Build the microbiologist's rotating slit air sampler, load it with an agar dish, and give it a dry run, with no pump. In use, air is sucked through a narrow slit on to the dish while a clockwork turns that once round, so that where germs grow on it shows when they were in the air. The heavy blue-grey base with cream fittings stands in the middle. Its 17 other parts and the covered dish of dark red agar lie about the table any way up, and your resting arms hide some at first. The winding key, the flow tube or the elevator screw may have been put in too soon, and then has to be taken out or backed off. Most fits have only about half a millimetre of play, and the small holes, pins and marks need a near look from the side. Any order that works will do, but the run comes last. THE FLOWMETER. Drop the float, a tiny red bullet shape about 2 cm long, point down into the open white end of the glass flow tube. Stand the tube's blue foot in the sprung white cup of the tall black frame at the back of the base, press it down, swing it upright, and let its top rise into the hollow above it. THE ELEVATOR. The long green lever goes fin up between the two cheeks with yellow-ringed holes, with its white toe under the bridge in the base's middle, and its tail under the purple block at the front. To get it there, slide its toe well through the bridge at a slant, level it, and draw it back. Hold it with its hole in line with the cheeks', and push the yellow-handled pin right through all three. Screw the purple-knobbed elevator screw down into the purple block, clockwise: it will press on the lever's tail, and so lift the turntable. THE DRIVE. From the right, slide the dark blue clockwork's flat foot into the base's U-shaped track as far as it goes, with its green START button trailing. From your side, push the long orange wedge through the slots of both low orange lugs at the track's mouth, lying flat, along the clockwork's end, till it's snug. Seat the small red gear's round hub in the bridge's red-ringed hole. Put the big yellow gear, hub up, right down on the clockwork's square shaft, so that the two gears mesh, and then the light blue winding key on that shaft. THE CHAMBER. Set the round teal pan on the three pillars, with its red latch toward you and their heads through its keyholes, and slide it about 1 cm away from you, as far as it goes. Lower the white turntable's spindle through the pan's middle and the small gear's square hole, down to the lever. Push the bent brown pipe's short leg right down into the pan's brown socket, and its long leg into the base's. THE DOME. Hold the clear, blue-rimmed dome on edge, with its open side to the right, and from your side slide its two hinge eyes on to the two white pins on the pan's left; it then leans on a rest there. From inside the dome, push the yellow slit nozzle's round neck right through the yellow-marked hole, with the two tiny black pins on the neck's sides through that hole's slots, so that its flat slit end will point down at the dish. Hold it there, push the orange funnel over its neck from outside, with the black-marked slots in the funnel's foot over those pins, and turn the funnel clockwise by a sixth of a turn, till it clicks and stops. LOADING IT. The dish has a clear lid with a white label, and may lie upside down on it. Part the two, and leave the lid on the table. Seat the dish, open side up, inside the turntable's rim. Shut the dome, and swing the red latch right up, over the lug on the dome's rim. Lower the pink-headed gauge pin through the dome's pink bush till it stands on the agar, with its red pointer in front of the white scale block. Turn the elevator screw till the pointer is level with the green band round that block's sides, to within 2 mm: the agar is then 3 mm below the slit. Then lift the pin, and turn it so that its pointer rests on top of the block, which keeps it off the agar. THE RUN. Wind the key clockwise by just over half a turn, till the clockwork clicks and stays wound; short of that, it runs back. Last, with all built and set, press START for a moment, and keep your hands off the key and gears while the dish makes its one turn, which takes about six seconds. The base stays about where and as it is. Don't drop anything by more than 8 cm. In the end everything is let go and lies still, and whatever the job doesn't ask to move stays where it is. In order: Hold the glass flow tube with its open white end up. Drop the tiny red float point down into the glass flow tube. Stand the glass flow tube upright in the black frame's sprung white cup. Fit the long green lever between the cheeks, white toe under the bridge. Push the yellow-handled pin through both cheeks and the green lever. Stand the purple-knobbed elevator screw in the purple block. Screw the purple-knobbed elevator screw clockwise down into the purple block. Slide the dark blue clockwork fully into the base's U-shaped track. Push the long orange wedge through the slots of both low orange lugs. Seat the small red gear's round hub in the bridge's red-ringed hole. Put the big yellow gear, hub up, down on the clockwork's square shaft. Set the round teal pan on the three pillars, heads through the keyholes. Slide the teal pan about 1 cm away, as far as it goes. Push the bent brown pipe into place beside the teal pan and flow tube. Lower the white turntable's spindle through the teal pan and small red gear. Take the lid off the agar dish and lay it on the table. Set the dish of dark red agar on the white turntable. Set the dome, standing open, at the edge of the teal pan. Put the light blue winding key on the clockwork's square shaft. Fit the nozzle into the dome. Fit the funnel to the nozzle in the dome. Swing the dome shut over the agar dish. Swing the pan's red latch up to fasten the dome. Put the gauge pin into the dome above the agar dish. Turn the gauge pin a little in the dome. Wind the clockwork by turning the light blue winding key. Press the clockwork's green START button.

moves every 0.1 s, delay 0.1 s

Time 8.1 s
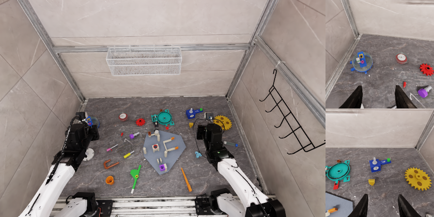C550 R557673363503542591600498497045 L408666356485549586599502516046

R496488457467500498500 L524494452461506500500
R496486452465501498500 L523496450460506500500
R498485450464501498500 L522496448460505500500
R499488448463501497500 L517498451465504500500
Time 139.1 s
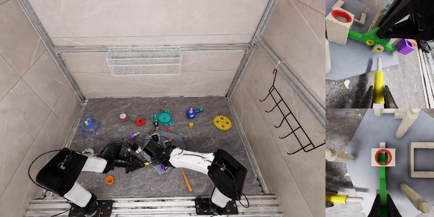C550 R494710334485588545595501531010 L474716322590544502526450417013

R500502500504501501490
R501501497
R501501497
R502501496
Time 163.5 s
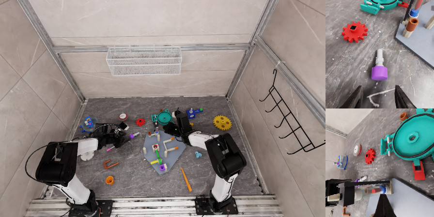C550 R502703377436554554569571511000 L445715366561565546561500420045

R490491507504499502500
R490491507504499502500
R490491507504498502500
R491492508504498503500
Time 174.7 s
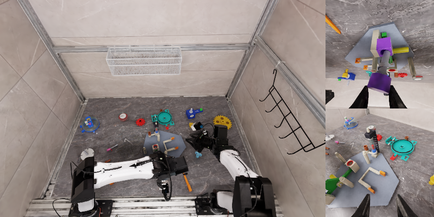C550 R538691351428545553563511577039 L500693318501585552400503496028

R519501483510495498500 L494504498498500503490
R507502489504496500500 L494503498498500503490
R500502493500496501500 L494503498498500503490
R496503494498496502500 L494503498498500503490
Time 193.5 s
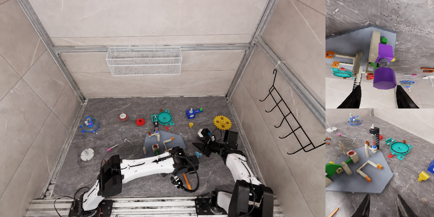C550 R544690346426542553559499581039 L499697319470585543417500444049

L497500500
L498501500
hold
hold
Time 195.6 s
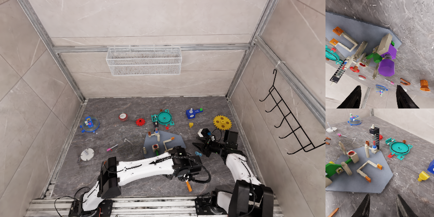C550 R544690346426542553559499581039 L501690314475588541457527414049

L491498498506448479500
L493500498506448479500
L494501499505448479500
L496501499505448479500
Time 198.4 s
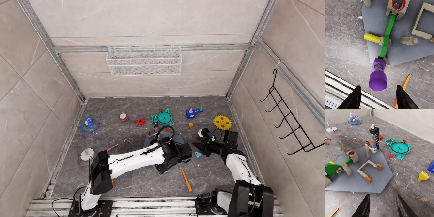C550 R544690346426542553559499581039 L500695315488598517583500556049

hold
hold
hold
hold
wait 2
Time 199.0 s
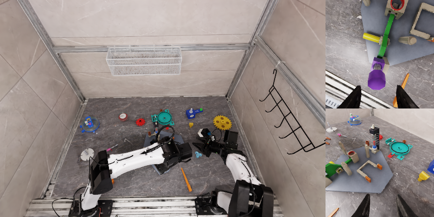C550 R544690346426542553559499581039 L501695315489598517583500556049

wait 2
L498507500
L497511500
L496513500499500501500
L495514500
L496511501
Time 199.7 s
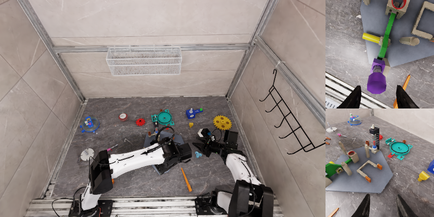C550 R544690346426542553559499581039 L501697315489598517583500556049

L497511501
L497510500
L497508500
L497505499
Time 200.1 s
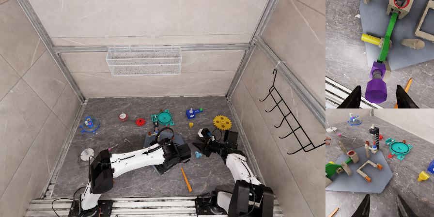C550 R544690346426542553559499581039 L500700315488598516582500557049

L497502499
L497501499
L497501498
L496501498
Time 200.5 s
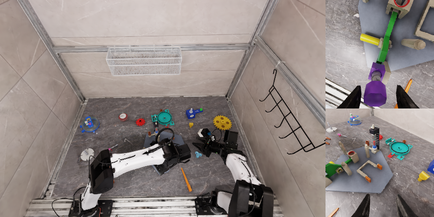C550 R544690346426542553559499581039 L500701316489598516582500557049

L497500499
L498498499
L500497500
L500497500
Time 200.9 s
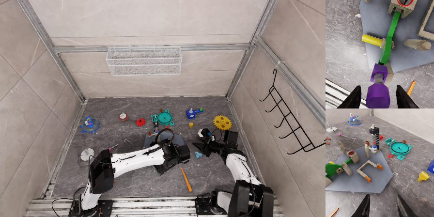C550 R544690346426542553559499581039 L499702315488598516583501556049

hold
hold
hold
L500500500500500501471
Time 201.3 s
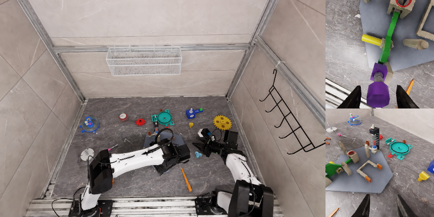C550 R544690346426542553559499581039 L500701315489598516583500556049

L500500500500500501471
L500500500500500501484
L500500500500500501492
L500500500500500501492
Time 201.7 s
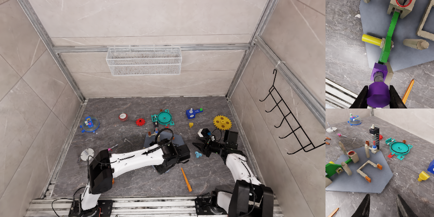C550 R544690346426542553559499581039 L500701315488598516583501556028

L500500500500500501493
hold
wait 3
L499504500
L499504500
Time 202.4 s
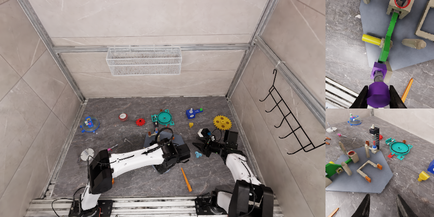C550 R544690346426542553559499581039 L500700315489598516583500556028

L499504500
L499504500
L499504500
L499504500
L499503500
L499502500
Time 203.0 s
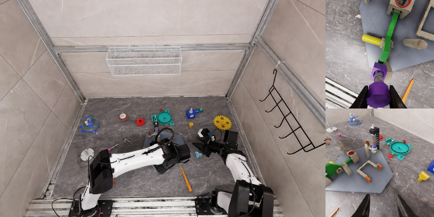C550 R544690346426542553559499581039 L500701315488598516583501556028

L499502500
L499502500
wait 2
L499500501495504497490
L499500503490509493490
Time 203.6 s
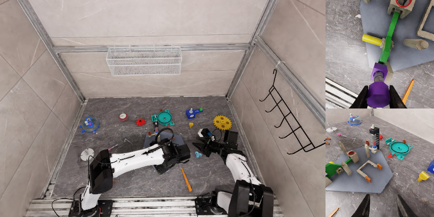C550 R544690346426542553559499581039 L500701315488598516583501556028

L498499504486512490490
L498498504483514488490
L499499503487528492490
L501501502492543495490
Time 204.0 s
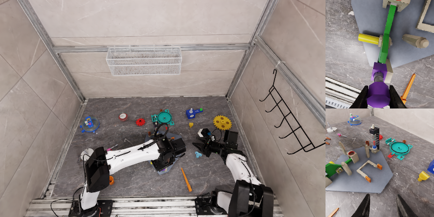C550 R544690346426542553559499581039 L499701316497600504589501546028

L502501501496554497490
L502501500498559498490
L503501500498561498490
L503501500499562498490
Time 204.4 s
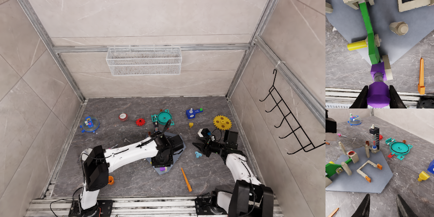C550 R544690346426542553559499581039 L499701316499600501600501500028

L503501500499563498490
L503501500499563499490
L503501500498563498490
L503501500498564499490
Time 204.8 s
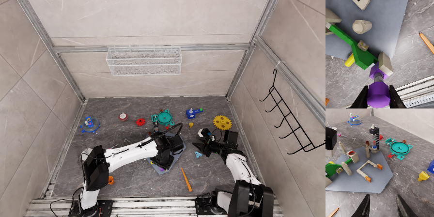C550 R544690346426542553559499581039 L499701316499600501582501443028

L503502499498564499490
L503501499498563498490
L503501499498563498490
L502502499498563499490
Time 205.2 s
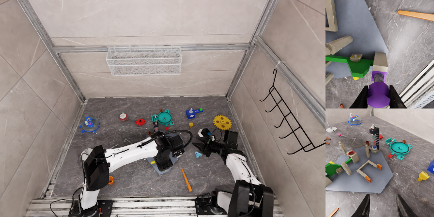C550 R544690346426542553559499581039 L499701316499600500535501406028

L502502499499564499490
L502502499499564499490
L502501499499564499490
L502502499499564499490
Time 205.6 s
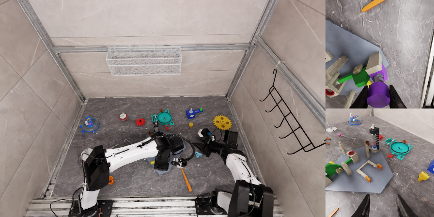C550 R544690346426542553559499581039 L499702316499600500476500403028

L501502500499564499490
L501502500499564499490
L501502500499564499490
L501502500499564499490
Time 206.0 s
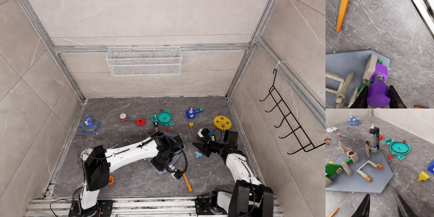C550 R544690346426542553559499581039 L499702316499600500425499434028

L501502500499547499490
L502501500499529499490
L502501500499515499490
L502501500499508499490
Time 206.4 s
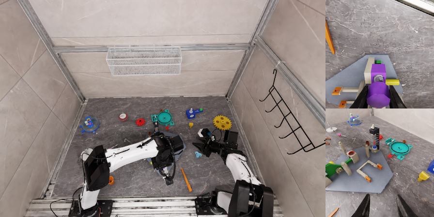C550 R544690346426542553559499581039 L498702316499600500404499472028

L502501500499504499490
L502501500
L502501500
hold
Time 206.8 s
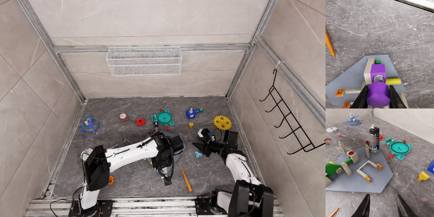C550 R544690346426542553559499581039 L498702316499600500403499477028

hold
hold
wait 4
L501501500500499499521
L501501500500499499521
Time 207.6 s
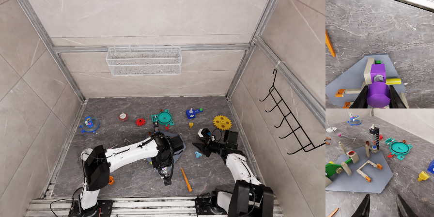C550 R544690346426542553559499581039 L498702316499600500403499478030

L501500500500500499515
L500496498
L500495498
L500495498
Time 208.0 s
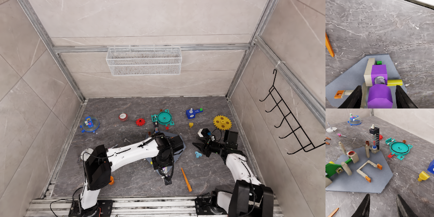C550 R544690346426542553559499581039 L499704316499600500403499477047

L500495498
L500495498
L500495498
L500495498
L500495498
L500496498
L500496498
L500497498
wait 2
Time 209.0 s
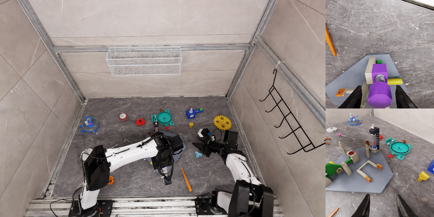C550 R544690346426542553559499581039 L499703316500600500403500477047

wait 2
L499499500500480501500
L499499500500460501500
L501499501500443500500
L502499502500435500500
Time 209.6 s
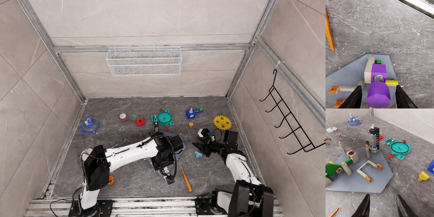C550 R544690346426542553559499581039 L498703316500600499409499458047

L502499502500431500500
L503499502500429500500
L503499502500428500500
L504499502500428500500
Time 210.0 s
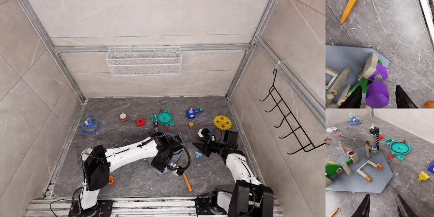C550 R544690346426542553559499581039 L498703315499600499452498412047

L504499503501428499500
L505499504501429499500
L505499505501429499500
L504499505502428499500
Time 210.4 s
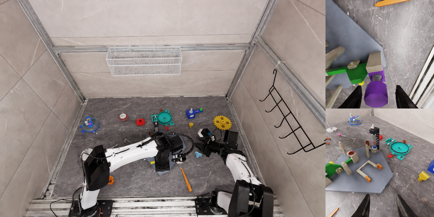C550 R544690346426542553559499581039 L498703315499600498518498402047

L504499506502427499500
L504499506502427500500
L503499507502427499500
L503499507503427500500
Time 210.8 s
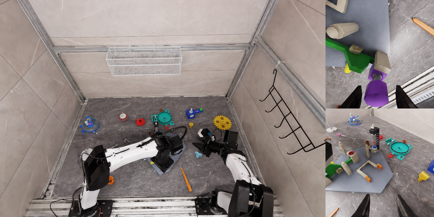C550 R544690346426542553559499581039 L499703315499600497576499435047

L502499507503427500500
L502499507504428499500
L502499507504448499500
L502499507505468499500
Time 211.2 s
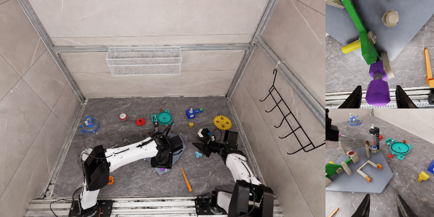C550 R544690346426542553559499581039 L499702315500600497600500496047

L503499508505483499500
L503500508504491500500
L502500508504495500500
L502500508504497500500
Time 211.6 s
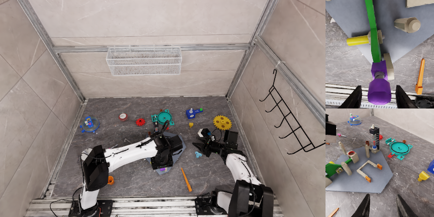C550 R544690346426542553559499581039 L499702315500600497599500516047

L503500507504499500500
L502500506504500500500
L502500505
L501500504
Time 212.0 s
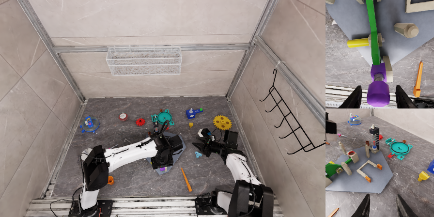C550 R544690346426542553559499581039 L499702316500600500598500518047

L501500502
hold
hold
L501500500500500500472
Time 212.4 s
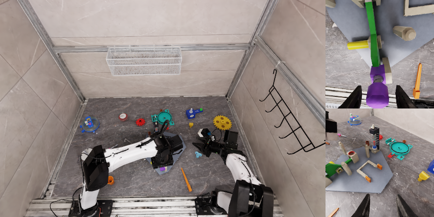C550 R544690346426542553559499581039 L499702317500600501598499518047

L501500500500500500473
L500501500499500500485
L501501500499500500493
L501501500499500500493
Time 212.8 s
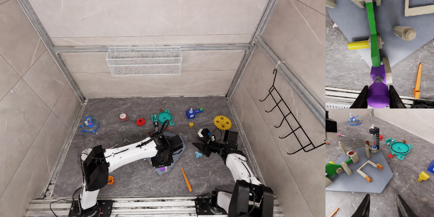C550 R544690346426542553559499581039 L499702317500600501598500518028

L501501499499500500493
hold
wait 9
L502501499500522499490
L502501500499543500490
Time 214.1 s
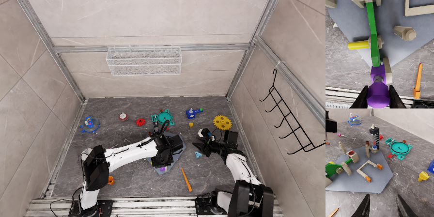C550 R544690346426542553559499581039 L499702317500600501599500516028

L502502500499559500490
L501502499499567500490
L501502498499571499490
L501503498500573499490
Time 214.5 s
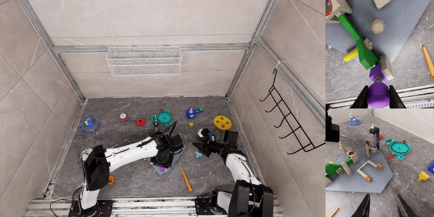C550 R544690346426542553559499581039 L499702317500600501594500466027

L501503498500575500490
L500503498500576500490
L499504498500576500490
L499504499500576500490
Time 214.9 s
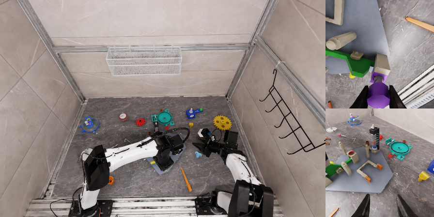C550 R544690346426542553559499581039 L499702316500600500550500413027

L499503499500576500490
L498503499501575500490
L498502499501576500490
L498502500501576500490
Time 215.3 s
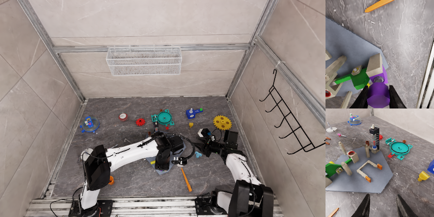C550 R544690346426542553559499581039 L499703316500600499480499402027

L497502501502576500490
L497502501502576500490
L497502501502575500490
L497502502502575500490
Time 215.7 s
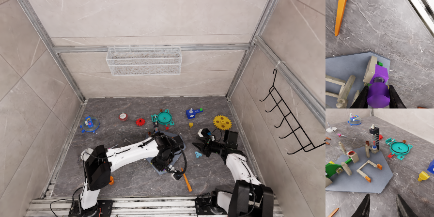C550 R544690346426542553559499581039 L499703315499600498421499439027

L497502502502555500490
L498501502502535499490
L498501503502518499490
L498501503502510499490
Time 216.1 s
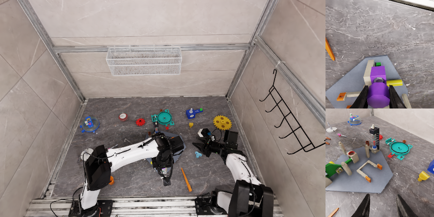C550 R544690346426542553559499581039 L499703315499600498401499484027

L498501502502506500490
L498501502501503500490
L498501502
L498500502
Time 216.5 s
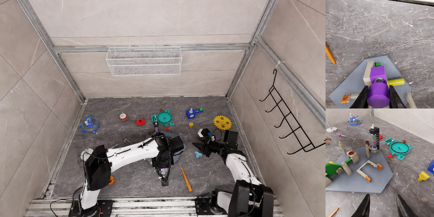C550 R544690346426542553559499581039 L498703315499600498400499491027

L498500502
L499500501
hold
hold
